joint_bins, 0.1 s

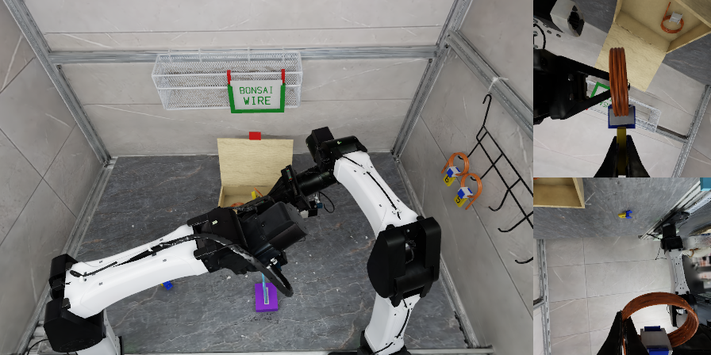R joints 16 104 100 -75 -62 105, 311 -63 283, -16 87 -46, -99 -15 6, 5. L joints -71 102 108 -62 -57 103, 265 -39 339, 89 -2 -46, -18 90 -39, 7. Camera -129 -58 885, 65 0 -76, -1 -100 -1

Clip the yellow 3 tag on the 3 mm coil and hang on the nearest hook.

128 129 129 128 128 128 0 128 128 128 128 128 128 0
